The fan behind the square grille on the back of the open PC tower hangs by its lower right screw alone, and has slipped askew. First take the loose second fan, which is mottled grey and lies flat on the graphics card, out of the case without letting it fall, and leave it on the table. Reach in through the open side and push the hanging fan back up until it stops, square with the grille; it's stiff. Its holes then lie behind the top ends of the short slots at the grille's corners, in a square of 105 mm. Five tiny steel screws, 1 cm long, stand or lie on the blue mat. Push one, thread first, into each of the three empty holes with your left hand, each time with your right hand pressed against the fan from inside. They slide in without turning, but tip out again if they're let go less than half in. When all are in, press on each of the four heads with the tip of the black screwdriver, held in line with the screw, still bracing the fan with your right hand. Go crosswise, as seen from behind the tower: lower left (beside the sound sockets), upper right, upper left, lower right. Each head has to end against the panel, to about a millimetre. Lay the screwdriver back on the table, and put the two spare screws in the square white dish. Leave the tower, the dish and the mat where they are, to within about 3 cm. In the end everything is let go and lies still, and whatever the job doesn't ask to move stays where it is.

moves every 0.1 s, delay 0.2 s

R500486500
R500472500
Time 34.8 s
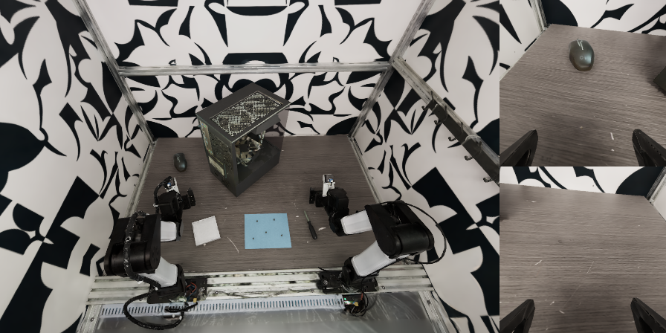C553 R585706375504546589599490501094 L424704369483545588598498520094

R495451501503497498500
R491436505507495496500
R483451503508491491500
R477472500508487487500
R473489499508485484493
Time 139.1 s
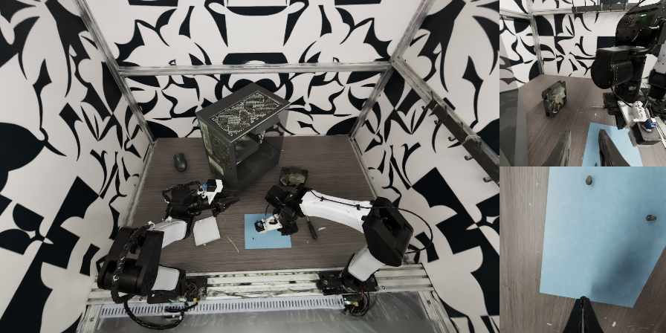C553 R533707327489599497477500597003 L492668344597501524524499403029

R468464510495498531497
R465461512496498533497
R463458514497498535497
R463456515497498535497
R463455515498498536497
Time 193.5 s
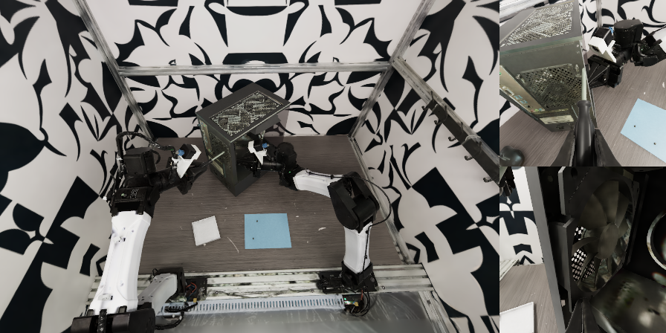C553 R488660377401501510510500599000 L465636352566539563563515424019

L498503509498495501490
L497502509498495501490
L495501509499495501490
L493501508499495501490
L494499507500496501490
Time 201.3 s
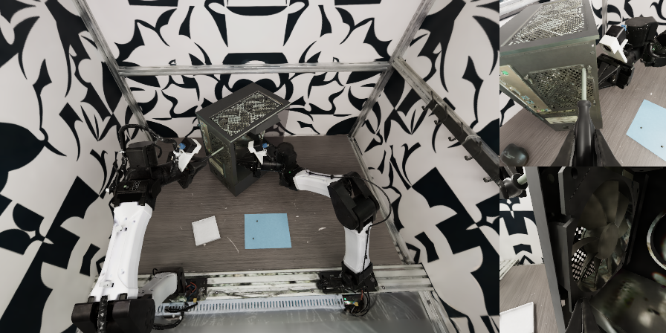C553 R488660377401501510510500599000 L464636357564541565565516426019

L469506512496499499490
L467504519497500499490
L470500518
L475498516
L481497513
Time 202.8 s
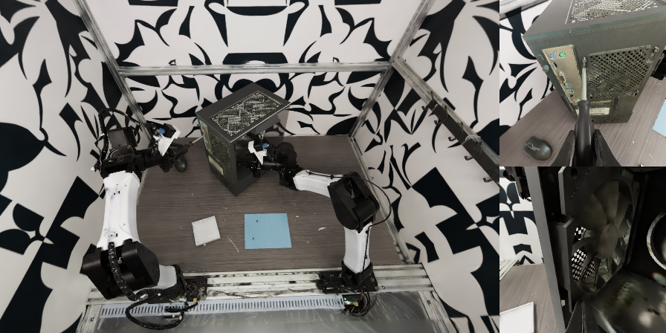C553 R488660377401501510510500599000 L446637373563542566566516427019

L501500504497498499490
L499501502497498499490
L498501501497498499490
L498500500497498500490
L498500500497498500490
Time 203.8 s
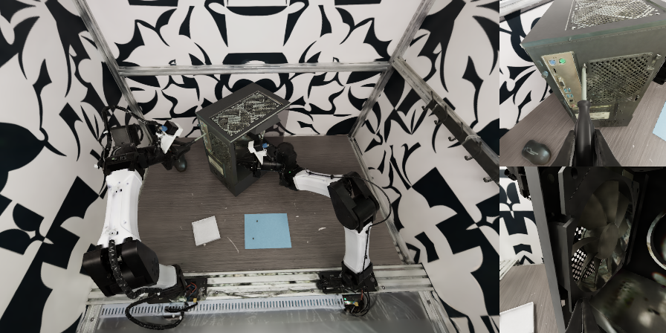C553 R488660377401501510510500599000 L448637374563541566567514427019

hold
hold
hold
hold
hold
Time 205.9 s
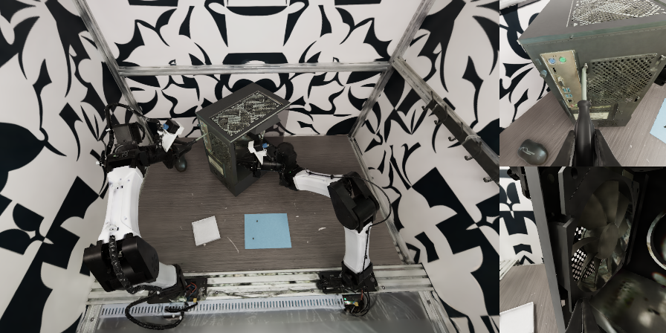C553 R488660377401501510510500599000 L449638376563543564567512426019

L502500501
L502500501
hold
hold
hold
hold
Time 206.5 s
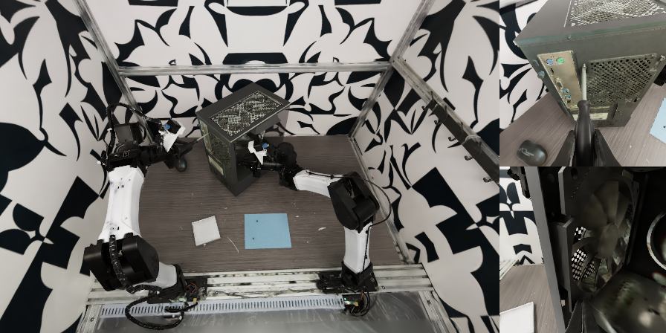C553 R488660377401501510510500599000 L449638376564543564566512426019

L500499501
L501499502
L501499502
L501499502
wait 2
L502499501501501500490
L503499501
L503499501
L503499501
L503499501
L503499501
L502499501
L502499501
L502499501
L502499501
L502499501
L499499498
L495499495
L489500490
L484500485
L487500485
L491501486
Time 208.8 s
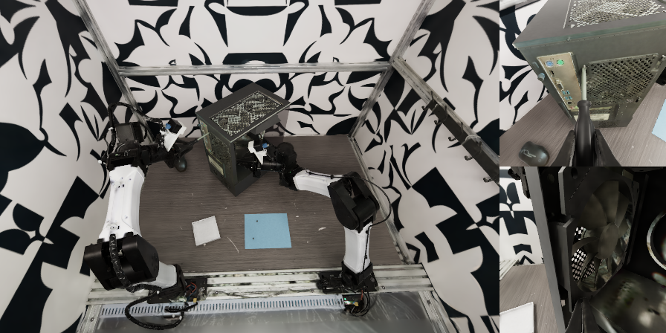C553 R488660377401501510510500599000 L449638377564543564565514426019

L497500487498502498490
L498500488497501497490
L503509481497501497490
L508518474497500497490
L513528466498500498490
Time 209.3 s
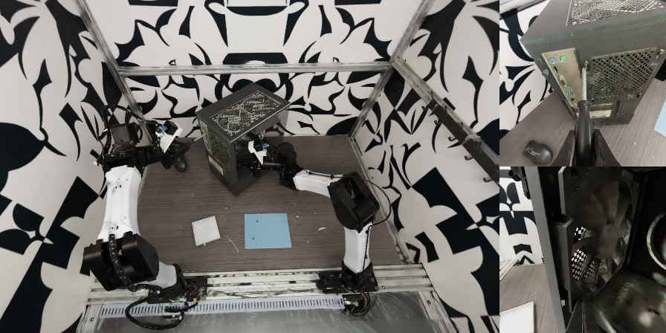C553 R488660377401501510510500599000 L447638375564542564565515425019

L516529465
L515526470
L515527473501498500490
L514530474500496500490
L512532475500495500490
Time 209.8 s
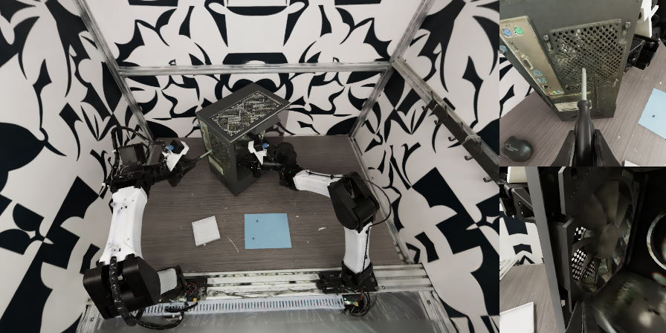C553 R488660377401501510510500599000 L453648363566542562563512424019

L511529479500495500490
L509525485500495501490
L508522489500495501490
L505520492499495501490
L502517494499494501490
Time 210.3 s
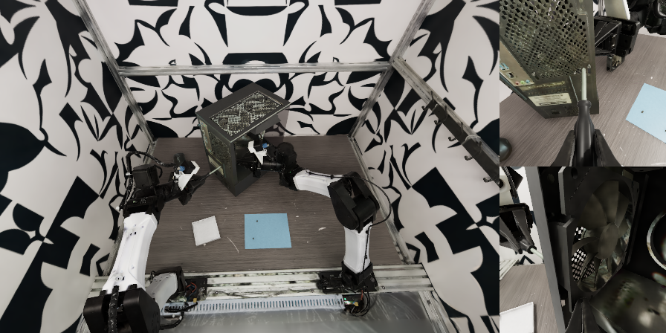C553 R488660377401501510510500599000 L460659354567542562563513424019

L501512500499494501490
L501509504499495501490
L501507506499495500490
L501508507498495500490
L499510506498495500490
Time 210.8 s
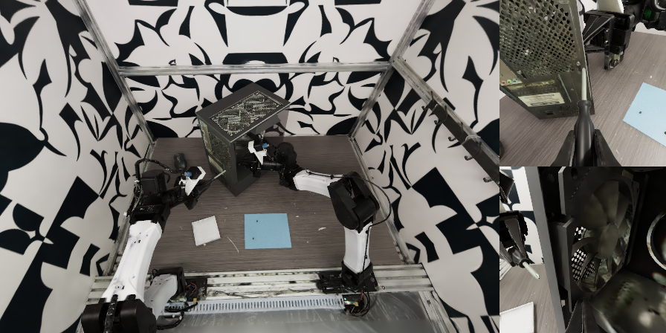C553 R488660377401501510510500599000 L464661352566541563564514424019

L499512506497496501490
L499511507497496501490
L498511505497496501490
L496509504498495500490
L494507503499495500490
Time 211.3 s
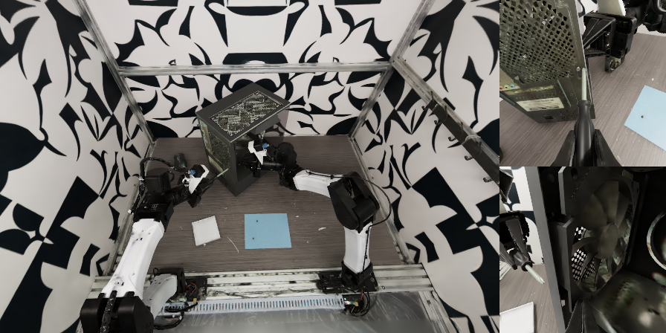C553 R488660377401501510510500599000 L467662354566541563564514424019

L494507502498496501490
L495508500498496501490
L495509500498497501490
L496509499498497501490
L497506499
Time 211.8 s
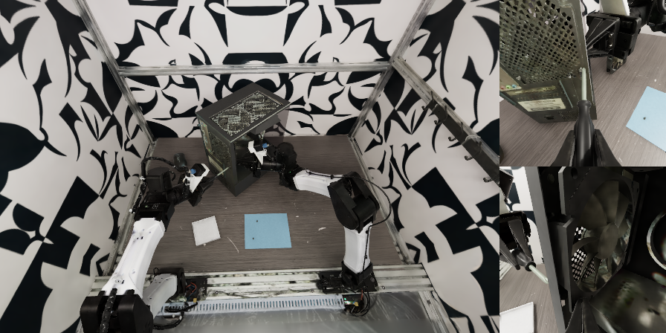C553 R488660377401501510510500599000 L466662355565541564565514425019

L497501500
L498498500
L499498500
L500498499
hold
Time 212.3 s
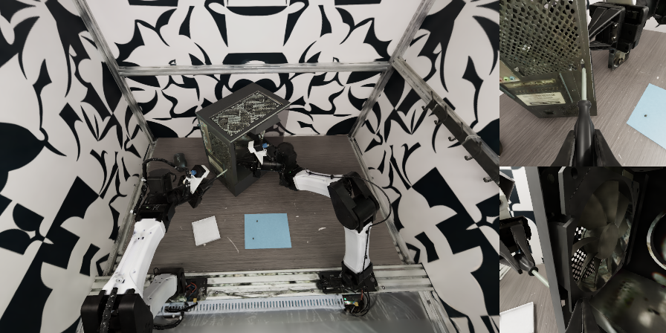C553 R488660377401501510510500599000 L466664355563543565566513426019

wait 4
L501500501
L501500502
L501500503499501499490
L501500504
L502500504
L503499504
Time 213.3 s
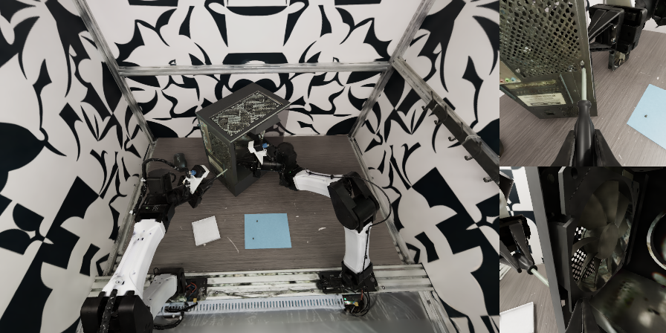C553 R488660377401501510510500599000 L466664355563543565566513426019

L502497505
L502497505500501500490
L503497505
L503495506
L504494506500502500490
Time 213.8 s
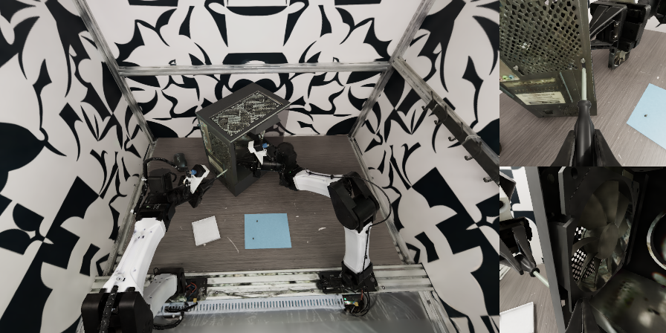C553 R488660377401501510510500599000 L466665355563544564567512426019

L503494506
L503492506
L503492505
L504491505
L504491505
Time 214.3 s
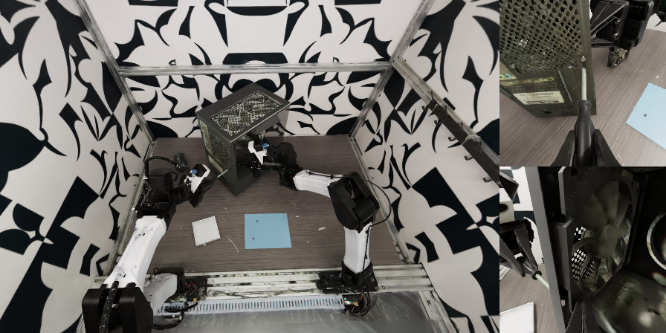C553 R488660377401501510510500599000 L466666356563545563566511426019

L503491505
L502491505
L502492505
L502492505
L501493504
L501496502
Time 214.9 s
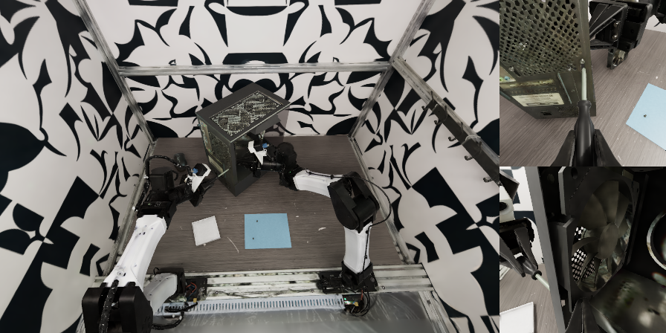C553 R488660377401501510510500599000 L467665356564544563566511425019

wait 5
L500501500
L500501500
L501501500
hold
L501501501
L501500501
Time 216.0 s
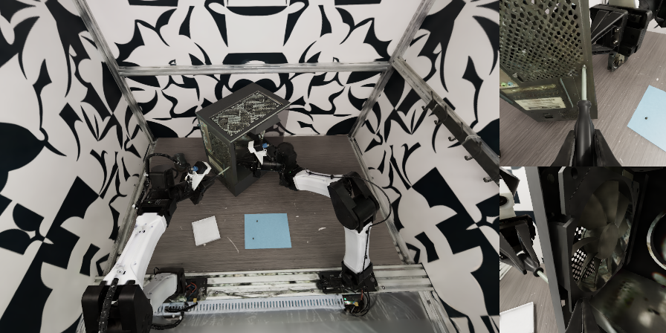C553 R488660377401501510510500599000 L467664357564544563565512425019

L501499501
L501499501
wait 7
L497499498
L494499495
L489499490
L485500485
R509500502 L489500486
R518501503 L496501487500503499490
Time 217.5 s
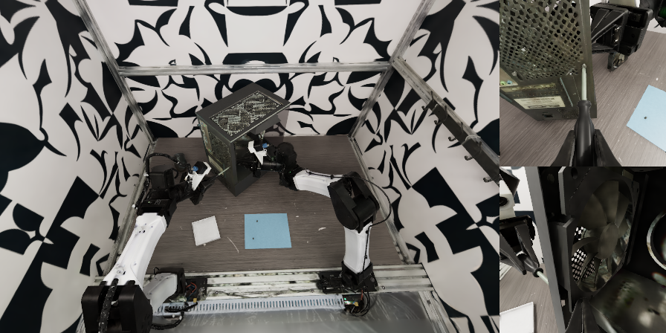C553 R488660377401501510510500599000 L466664357563544563566511426019

R532502499500499498500 L501505490499504499490
R543500496501498497500 L501506491499504499490
R550493498503499498500 L500505492499503499490
R555487504506501497514 L495510494499500499490
R556490504507502495505 L489515496498496499490
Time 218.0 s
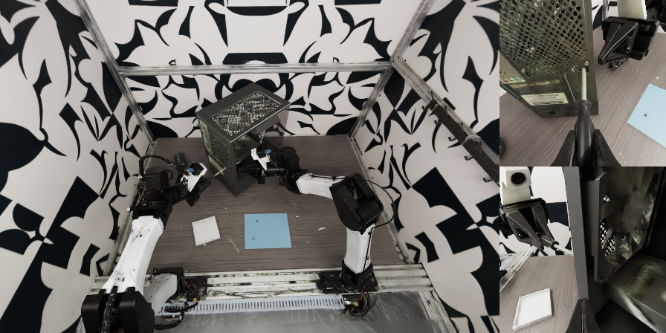C553 R493666370400506501501506600000 L464663355563543564566512426019

R553497499506501492500 L485520498498493498490
R539500502504502494500 L489514500500494499490
R528509503504502489507 L482517504501490498490
R520517503504503484507 L475520507501485498490
R518517504504504483505 L471523508500483498490
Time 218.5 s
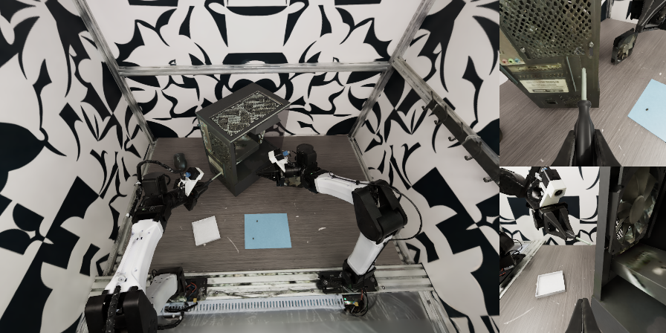C553 R508664365401511494494502600001 L461668354561545565569509429019

R515514505507505481500 L468525510500481499490
R513515506508506479500 L466524512501480499490
R511516508508506479500 L467523512501481499490
R510519507508505477506 L465526512500480499490
R512521507508505475506 L464527513500479499490
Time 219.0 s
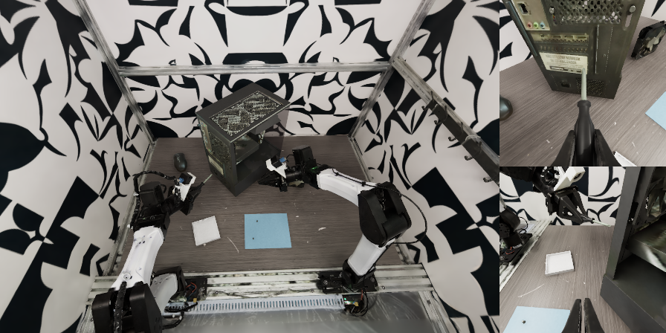C553 R510672360405529489490502599004 L451678355549545574582506442019

R513519508508506477500 L466525511501480499490
R513522508508505476500 L464525511501479500490
R514524508508505475500 L462525512502478500490
R513519510508505477500 L464522512502479500490
R513521510508505476507 L463523511502478500490
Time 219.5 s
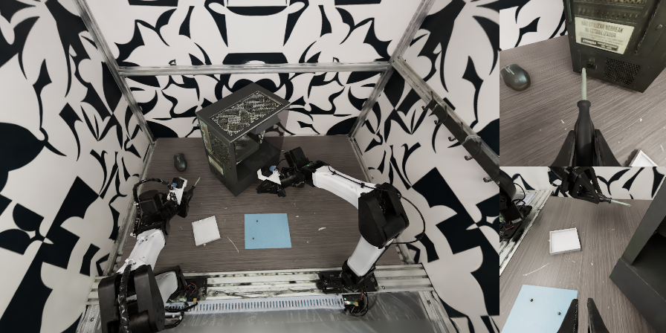C553 R509679354414550488486501599009 L440690358534547582592502461019

R514525510508505474507 L461521511503477500490
R514523512508505476500 L462519510503479500490
R514525512508505475500 L462521509503479500490
R515528512507505474500 L462521510503478501490
R515527513507505475500 L466519509503480501490
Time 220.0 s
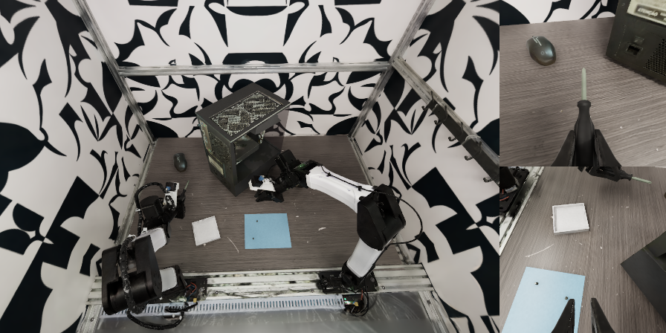C553 R508685349428569488482499598016 L429702361516550585598498483019

R515529512507505473507 L472521506504484502490
R516531511508504470507 L477522505506487502490
R515533509509504468508 L483521503506491502490
R516534507509504466500 L487516503506493503490
R518532508509505467506 L489502505508495504490
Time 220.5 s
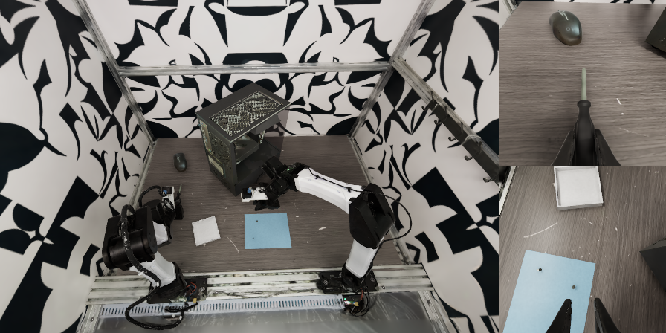C553 R507694344449585489477500597023 L421716362503553585600497499019

R520527512509506470500 L490498504507495504490
R521522515509506473500 L492500501504496502490
R521515519508507480500 L493500499503496502490
R519512520507506482500 L494500498502496501490
R518510519507506484500 L494500498501496501490
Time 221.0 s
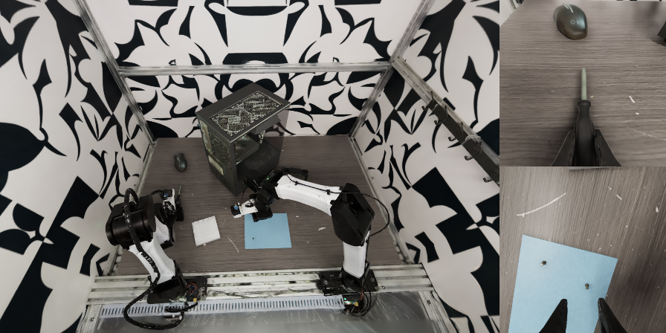C553 R507704338477597491473502596030 L420719364500549587600498500019

R516510518507505484500 L494500497501496501490
R515511516506505485500 L494501497501496501490
R516509517506505487500 L494501497501496501490
R516509518506505487500 L495501497500497500490
R516508518506505486500 L496500498
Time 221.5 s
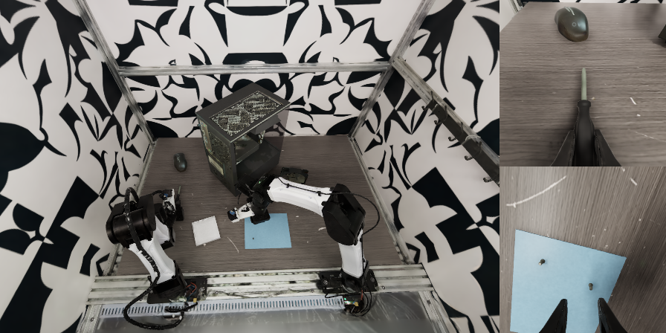C553 R507707337488599494472503596030 L420719364499548588600499501019

R514507518506505488500 L498500499
R514505519506505490500
R516503520505505491500
R516502521505505492500
R515502521505505493500
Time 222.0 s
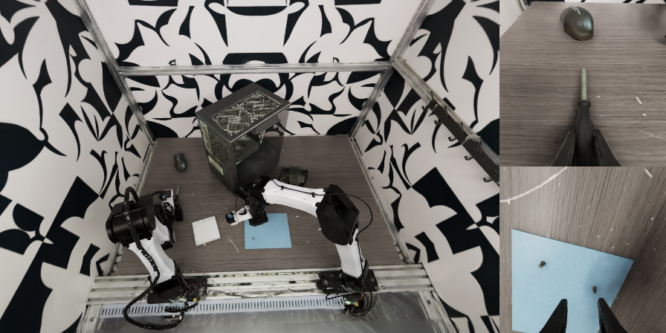C553 R507709336495600495472503596030 L418719363497548588600499504019

R515502521505505493500
R513502518504504494500
R511501515504503496500
R508500510502502497500
R504500504
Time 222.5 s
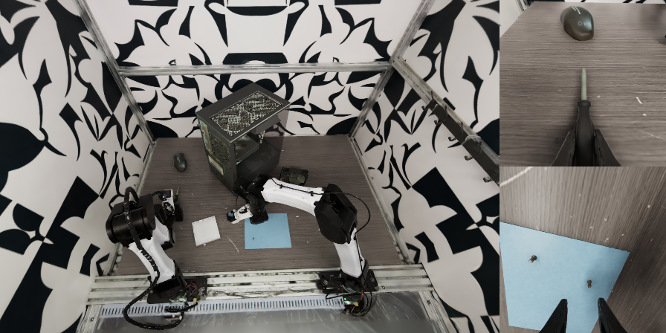C553 R509710339499600498475502597030 L418719363497548588600499504019

hold
hold
hold
hold
hold
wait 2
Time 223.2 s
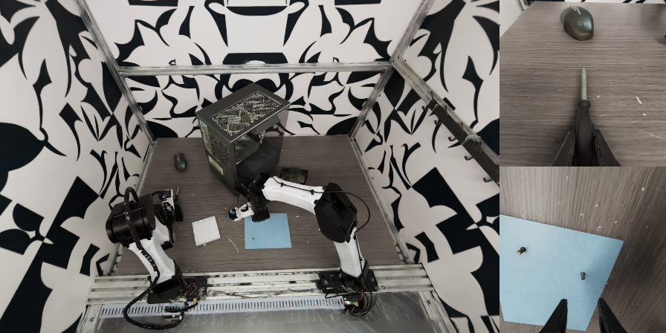C553 R511710341502600500476501597030 L418719363497548588600499504019

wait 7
R499504499
R499508499
R499514500
R500517499
R502519498500500500500
R502515497
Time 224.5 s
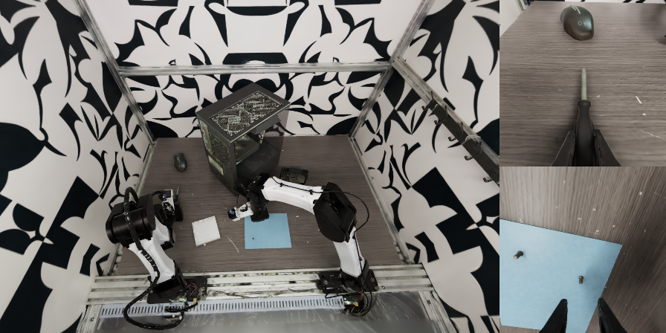C553 R510711341501600500476500597030 L418719363497548587600499504019

R501512498
R500511499
R501513498
R503515497
R503514496
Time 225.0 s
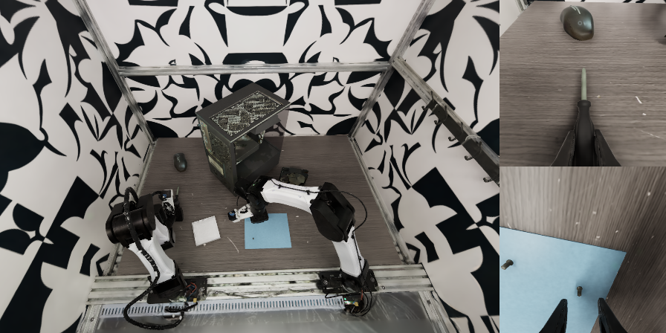C553 R510715341500600500476500597030 L418719363497548587600499504019

R503510497
R503507497
R503505497
R503505496
R504505496
